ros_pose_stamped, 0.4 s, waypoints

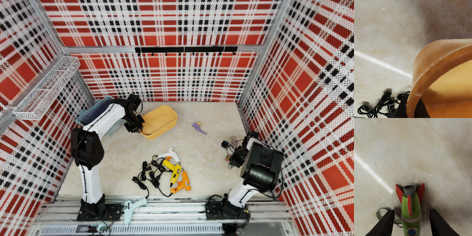R 260 -402 19, 14 15 -98, 75 -66 1, 48. L 397 147 135, 6 -17 -98, 56 -81 18, 5. Camera -126 -69 881, 64 0 -77, -1 -100 0
right_pose: {position: {x: 0.2598, y: -0.4017, z: 0.0185}, orientation: {x: -0.905, y: -0.413, z: -0.094, w: 0.040}}
right_gripper: {position: 0.0481}
left_pose: {position: {x: 0.3971, y: 0.1474, z: 0.1348}, orientation: {x: 0.951, y: 0.295, z: 0.005, w: 0.093}}
left_gripper: {position: 0.0052}

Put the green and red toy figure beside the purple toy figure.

right_pose: {position: {x: 0.2593, y: -0.4016, z: 0.0180}, orientation: {x: -0.905, y: -0.413, z: -0.093, w: 0.040}}
right_gripper: {position: 0.0000}
left_pose: {position: {x: 0.3971, y: 0.1474, z: 0.1347}, orientation: {x: 0.951, y: 0.295, z: 0.004, w: 0.093}}
left_gripper: {position: 0.0000}
